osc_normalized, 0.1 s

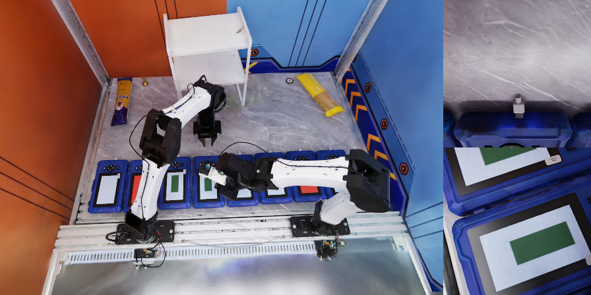R 132 48 97, 18 53 -83, 94 -33 -1, 0. L 323 80 70, -26 0 -97, 1 -100 0, 24. Camera -179 48 912, 50 -2 -87, -4 -100 0

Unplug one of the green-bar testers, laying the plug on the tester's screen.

[0.003, 0.000, 0.004, 0.000, 0.000, 0.000, 1.00, 0.000, -0.001, -0.023, 0.006, 0.004, 0.003, 0.51]
